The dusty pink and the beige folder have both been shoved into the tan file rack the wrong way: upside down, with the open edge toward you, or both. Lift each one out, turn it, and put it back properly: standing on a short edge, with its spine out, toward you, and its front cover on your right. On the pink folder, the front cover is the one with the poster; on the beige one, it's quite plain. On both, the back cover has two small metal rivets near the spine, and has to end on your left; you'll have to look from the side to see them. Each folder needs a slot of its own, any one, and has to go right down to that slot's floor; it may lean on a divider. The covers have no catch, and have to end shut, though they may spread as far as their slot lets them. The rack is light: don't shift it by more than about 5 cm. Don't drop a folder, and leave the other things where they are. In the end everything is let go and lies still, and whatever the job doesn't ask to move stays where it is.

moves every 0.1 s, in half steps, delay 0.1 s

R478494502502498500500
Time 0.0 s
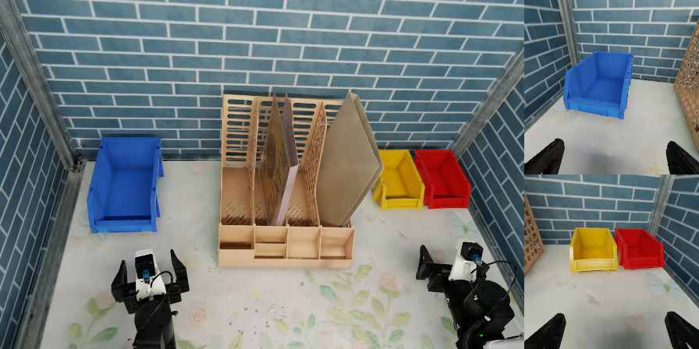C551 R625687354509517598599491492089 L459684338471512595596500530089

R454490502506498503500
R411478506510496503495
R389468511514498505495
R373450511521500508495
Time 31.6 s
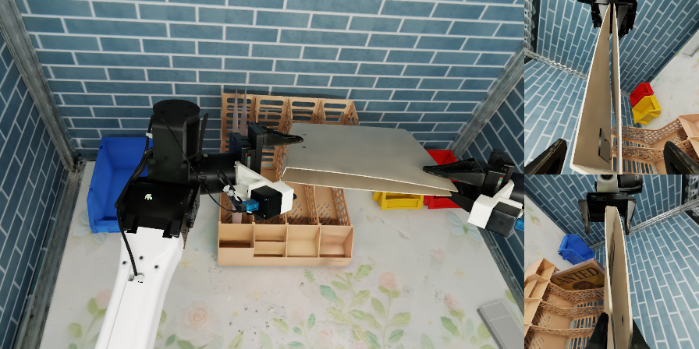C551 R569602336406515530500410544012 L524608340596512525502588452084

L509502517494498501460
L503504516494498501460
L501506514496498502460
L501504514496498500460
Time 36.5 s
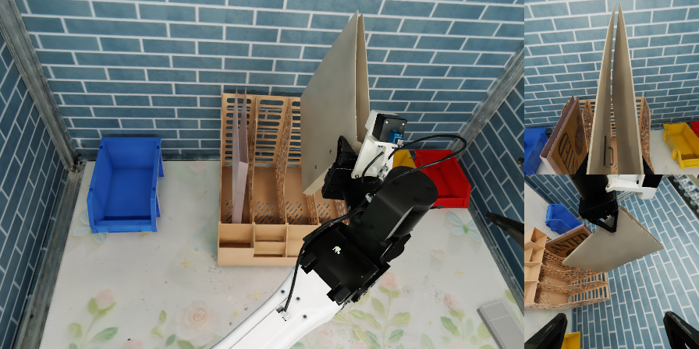C551 R597601331416513553511409540086 L544603353497506600600506503021

L494478497507498489490
L498488500505500492490
L500490498
L500494498
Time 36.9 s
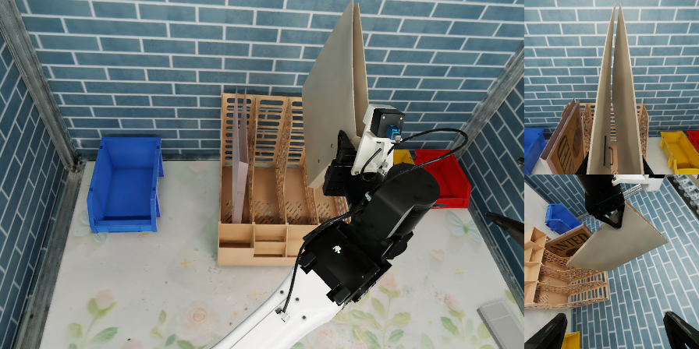C551 R597601331416513553511409539086 L543600353495504600600501505021

L500496498
hold
hold
hold
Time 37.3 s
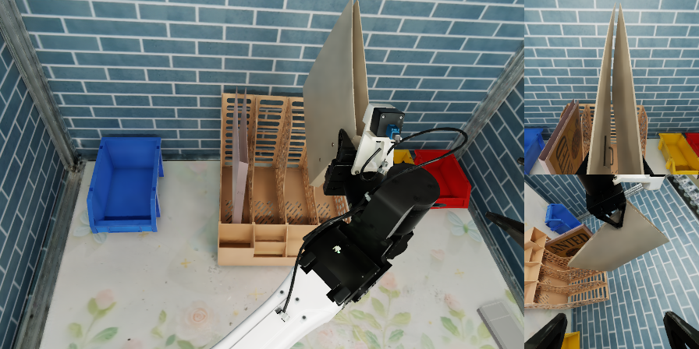C551 R597601331416513553511409539086 L543600353495503600600500505021

hold
L506528504
L511556509500504500490
L515598513
L517620513
L509612509
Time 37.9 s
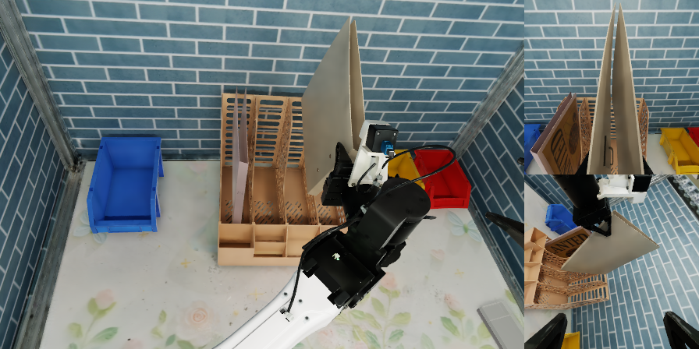C551 R597601331416513553511409539086 L545612354495505600600502505021

L503592506505502492490
L495550514499500488490
L490522525491500487490
L489510533481500488490
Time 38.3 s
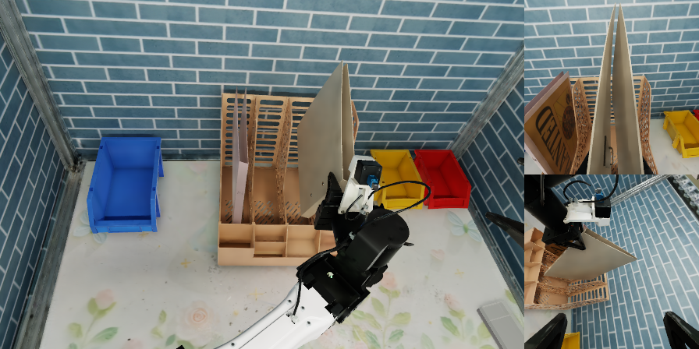C551 R597601331416513553511409539086 L547628355497508600600503503021

L482518543472500494490
L480538548464500499490
L480562550457502506490
L486580551453502510490
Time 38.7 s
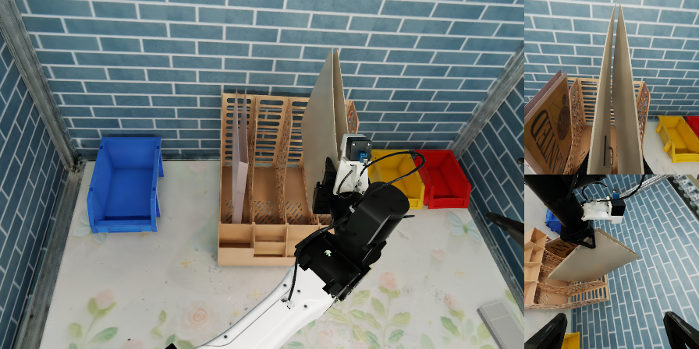C551 R597601331416513553511409539086 L545623359498513599600495503021

L488586551451502510490
L493598556453502508490
L495608560457502506490
L496622552467500507490
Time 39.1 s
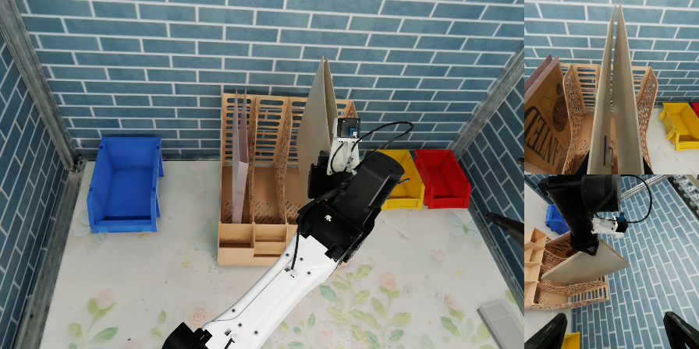C551 R597601331416513553511409539086 L544630369499532595600495503021

L498632544475500508490
L497614530483500507490
L496596524490500505490
L494562522496498502532
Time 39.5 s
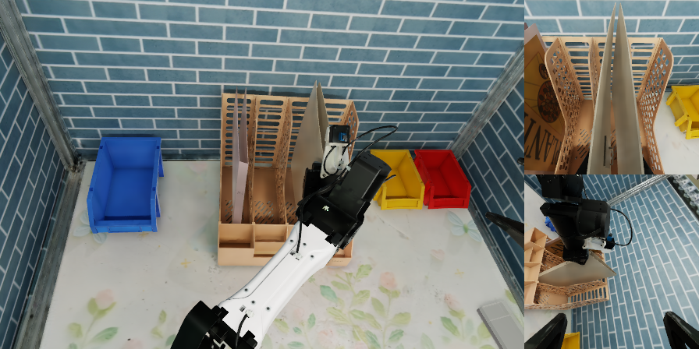C551 R597601331416513553511409539086 L545645374499542591600498502021

L490540517498496502532
L491530515498496502526
L485544509491496507500
L483550507487496509500
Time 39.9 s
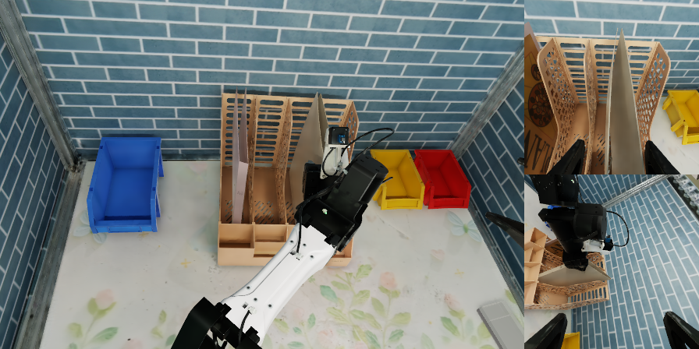C551 R597601331416513553511409539086 L546645376501538592600494501051

L482554504487496511500
L484554505487496511500
L487544485487498511500
L493528465489498509500
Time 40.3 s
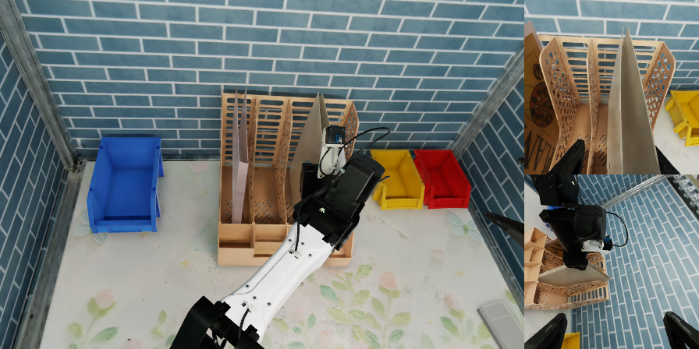C551 R597601331416513553511409539086 L544647377500539592600495502051

L497496436494500505500
L500458412
L503424398
L503402398508500495500
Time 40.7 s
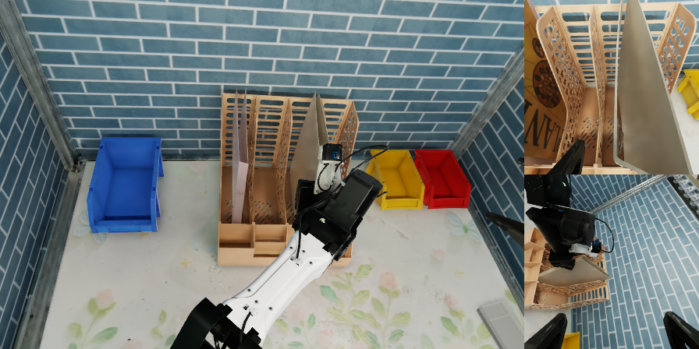C551 R597601331416513553511409539086 L543654370497547588600502503051

L497416419508496495500
L490444435504496498500
L488472457
L488484471
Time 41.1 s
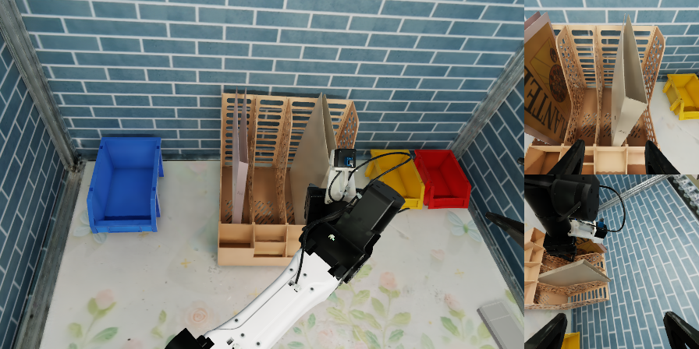C551 R597601331416513553511409539086 L545644359498543590600499502051

L492482479
L494476481
L495476484
L495474484
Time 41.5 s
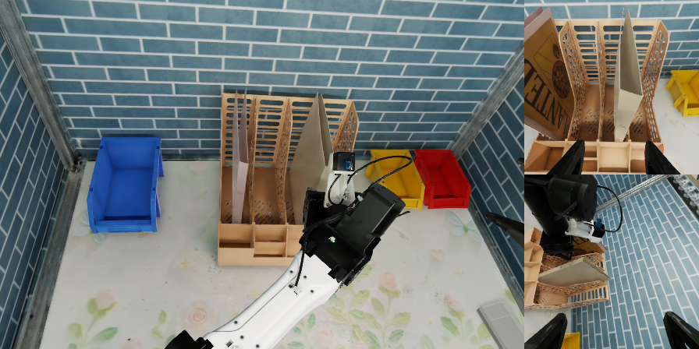C551 R597601331416513553511409539086 L544645358497545589600500503051

L497476486
L497480490
L499490494
hold
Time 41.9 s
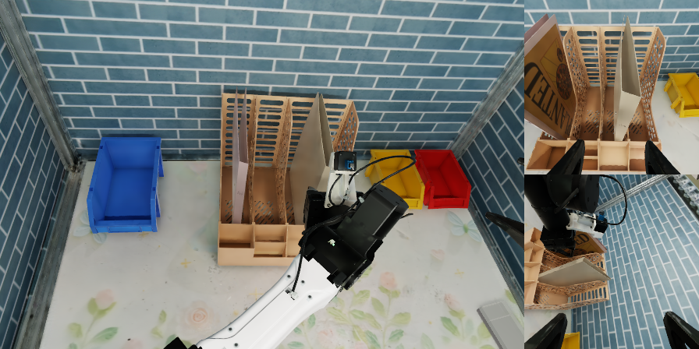C551 R597601331416513553511409539086 L543641356498543590600499503051

L502508500
L502506502
L502504502
L502504502
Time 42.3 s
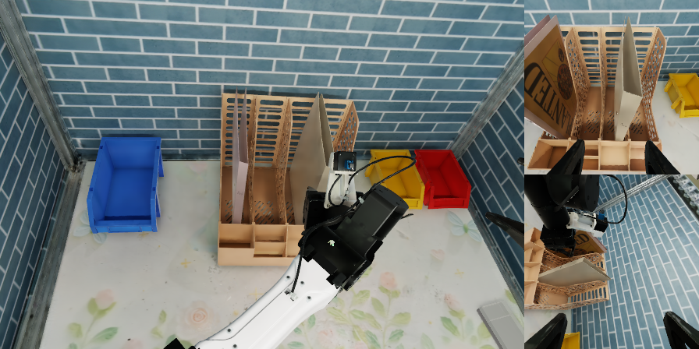C551 R597601331416513553511409539086 L543641356497543590600499503051

L502504502
L502504502
L502504502
L502504502
L502504502
L502504502
L502502502
L502504502
hold
L502502502
L502502502
L502502500
L504502500
L504502500
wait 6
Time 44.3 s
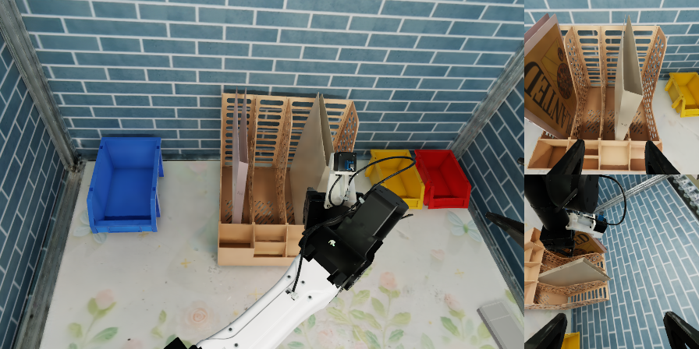C551 R597601331416513553511409539086 L543642356497543590600500503051

hold
hold
hold
hold
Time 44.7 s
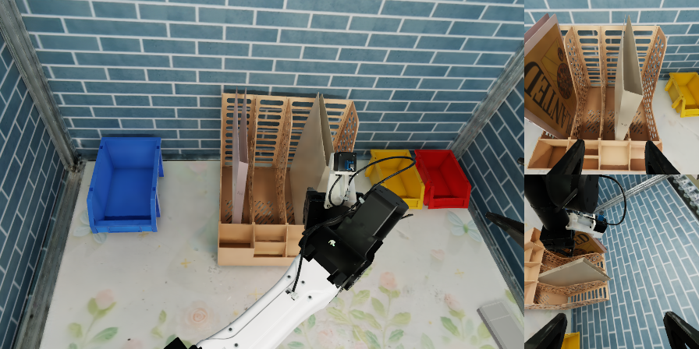C551 R597601331416513553511409539086 L543642356497543590600500503051

done
